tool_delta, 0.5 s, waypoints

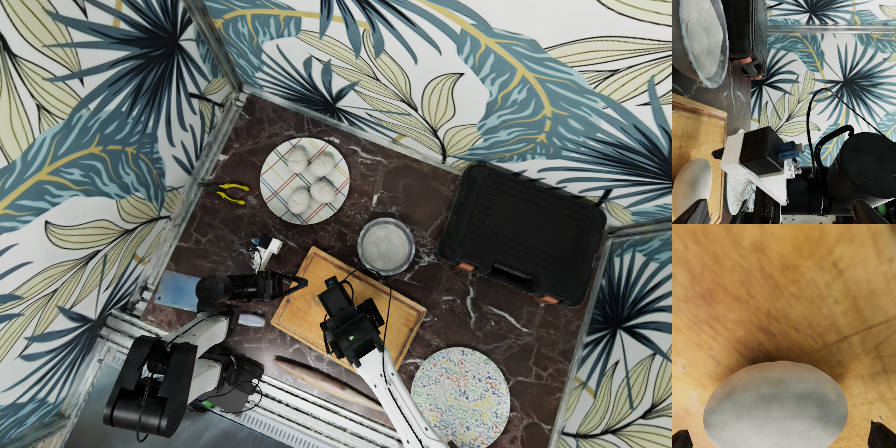R 40 847 -114, 1 100 -1, 89 -1 45, 90. L -78 758 -21, 100 0 6, 0 -100 1, 79. Camera 909, 0 99 15, 100 0 0

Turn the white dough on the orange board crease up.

R505499522500501500501 L500500500500500500501
